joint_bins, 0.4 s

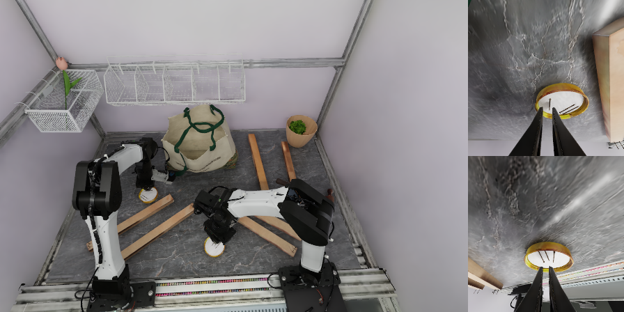R joints 59 103 64 -44 -13 106, 141 1 41, -15 22 -97, -74 -67 -4, 11. L joints -7 123 92 -61 -9 80, 395 283 32, -2 16 -99, -100 -5 2, 12. Camera -135 -24 855, 63 -7 -77, -10 -99 2

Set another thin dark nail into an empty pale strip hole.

128 128 128 128 128 128 32 128 129 130 127 127 129 33
